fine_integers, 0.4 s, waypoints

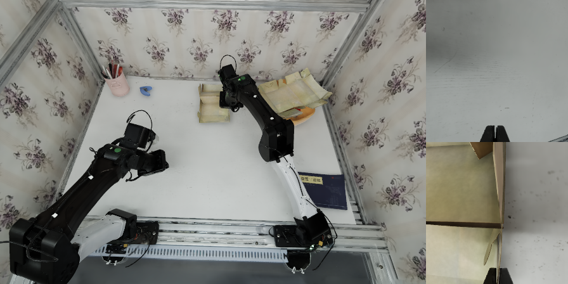R 544 -54 50, 40 5 -92, 0 -100 -5, 2. L 211 183 110, 28 -40 -87, 9 -89 44, 0. Camera -118 15 832, 51 0 -86, 2 -100 1
54437,-5428,5044,-30262,197,-6291,174,21086,18346,11036,26672,2074,3557,0

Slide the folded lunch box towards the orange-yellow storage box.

54067,-5712,4180,-30461,32,-5907,0,21086,18345,11037,26657,2061,3547,0
